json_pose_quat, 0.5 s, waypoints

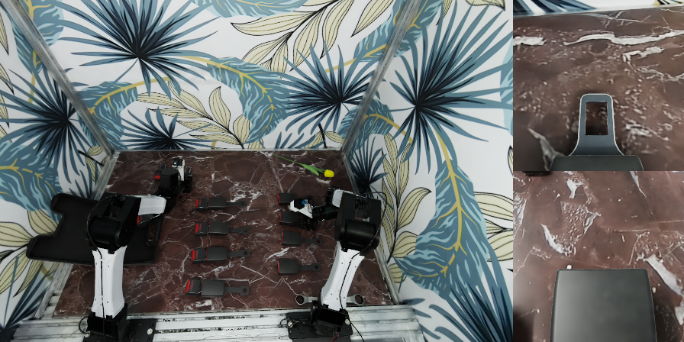R 358 -267 21, 12 81 -57, 99 -14 0, 49. L 573 189 22, 86 -10 -51, -11 -99 0, 53. Camera -74 -72 894, 61 -6 -79, -4 -100 4
{"right": {"position": [0.358, -0.267, 0.021], "rotation": [0.302, -0.670, -0.581, -0.350], "gripper": 0.049}, "left": {"position": [0.573, 0.189, 0.022], "rotation": [0.028, 0.866, -0.049, 0.496], "gripper": 0.053}}

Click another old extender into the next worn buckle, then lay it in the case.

{"right": {"position": [0.357, -0.267, 0.021], "rotation": [0.301, -0.670, -0.582, -0.350], "gripper": 0.006}, "left": {"position": [0.569, 0.185, 0.064], "rotation": [0.040, 0.867, -0.070, 0.492], "gripper": 0.012}}
